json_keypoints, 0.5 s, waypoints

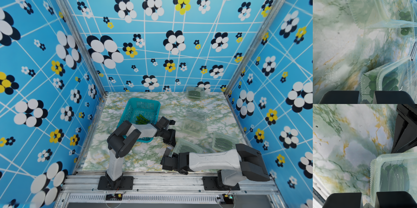R 99 -104 46, 44 -5 -90, 81 -42 42, 0. L 208 -59 25, -12 -76 -64, -40 -55 73, 0. Camera -123 60 875, 64 1 -77, 0 -100 -1
{"right": {"points": [46.1, -98.8, 153.8, 90.8, -100.2, 42.0, 107.0, -108.6, 50.4]}, "left": {"points": [222.8, 32.3, 101.8, 203.9, -64.5, 32.7, 211.9, -53.5, 18.0]}}

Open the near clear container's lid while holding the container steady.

{"right": {"points": [40.6, -93.2, 167.0, 107.2, -107.0, 67.6, 121.0, -114.6, 79.9]}, "left": {"points": [230.4, 21.8, 105.0, 215.6, -74.8, 34.6, 223.8, -63.5, 20.2]}}
